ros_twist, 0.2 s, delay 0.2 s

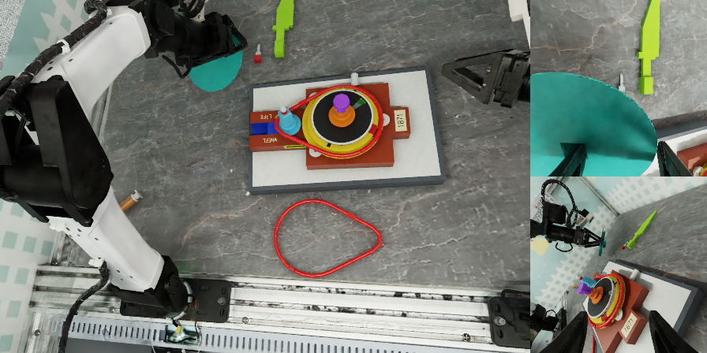R 352 -154 155, 42 87 -25, 54 -46 -70, 57. L 453 231 101, 39 -32 -86, 2 -94 35, 60. Camera -1 3 712, 31 21 -93, 7 -98 -20

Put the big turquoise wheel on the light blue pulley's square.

right_twist: {linear: {x: 0.076, y: 0.047, z: 0.038}, angular: {x: 0.40, y: 0.44, z: 0.04}}
right_gripper: {position: 0.050}
left_twist: {linear: {x: -0.017, y: -0.096, z: 0.049}, angular: {x: -0.19, y: -0.42, z: -0.36}}
left_gripper: {position: 0.054}
